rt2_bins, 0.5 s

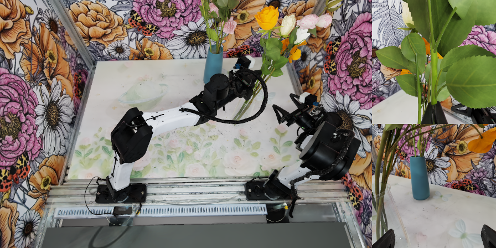R 318 -368 185, 85 53 0, 53 -85 -1, 95. L 331 -222 344, 52 -85 13, -86 -51 8, 4. Camera -160 22 888, 48 1 -88, -1 -100 -2

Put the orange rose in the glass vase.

0 128 128 128 128 128 128 1 131 123 119 137 132 128 255
